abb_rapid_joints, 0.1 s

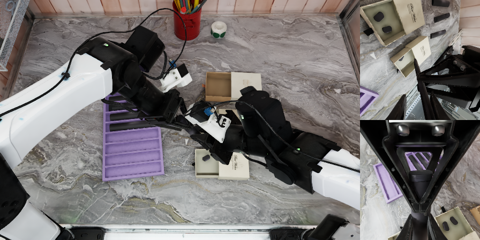R joints 41 73 40 -5 -19 -17, 238 -26 141, 34 73 -60, 91 -41 2, 20. L joints -32 104 84 -60 45 -13, 251 8 160, -26 -66 -70, -28 -64 71, 32. Camera 29 8 693, 40 1 -92, 0 -100 -1
T_ROB_R: MoveAbsJ [40.6,73.3,39.6,-4.8,-19.0,-16.7], vmax, fine, tool0;
T_ROB_R: g_MoveTo 20.1;
T_ROB_L: MoveAbsJ [-31.7,103.9,84.3,-59.9,44.7,-13.1], vmax, fine, tool0;
T_ROB_L: g_MoveTo 32.4;

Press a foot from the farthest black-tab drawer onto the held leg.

T_ROB_R: MoveAbsJ [40.3,73.9,39.2,-9.7,-17.1,-16.9], vmax, fine, tool0;
T_ROB_R: g_MoveTo 0.0;
T_ROB_L: MoveAbsJ [-31.2,103.7,84.8,-60.9,44.5,-13.0], vmax, fine, tool0;
T_ROB_L: g_MoveTo 32.5;
